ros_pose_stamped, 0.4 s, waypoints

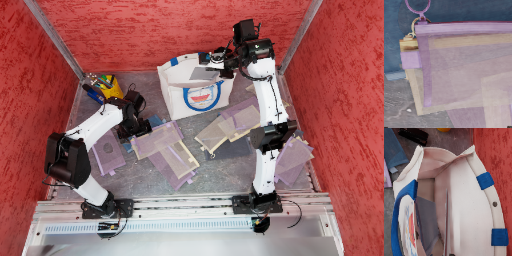R 449 -117 340, 35 65 -67, 88 3 48, 2. L 285 189 102, -1 -4 -100, 36 -93 4, 91. Camera -115 -40 934, 47 -1 -88, -3 -100 -1
right_pose: {position: {x: 0.4485, y: -0.1171, z: 0.3404}, orientation: {x: -0.574, y: -0.712, z: -0.397, w: 0.075}}
right_gripper: {position: 0.0020}
left_pose: {position: {x: 0.2852, y: 0.1888, z: 0.1016}, orientation: {x: 0.983, y: 0.182, z: -0.008, w: 0.021}}
left_gripper: {position: 0.0910}

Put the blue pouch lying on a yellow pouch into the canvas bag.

right_pose: {position: {x: 0.4980, y: -0.0988, z: 0.2632}, orientation: {x: -0.608, y: -0.694, z: -0.367, w: 0.118}}
right_gripper: {position: 0.0000}
left_pose: {position: {x: 0.2937, y: 0.1856, z: 0.1262}, orientation: {x: 0.981, y: 0.189, z: 0.031, w: 0.041}}
left_gripper: {position: 0.0918}
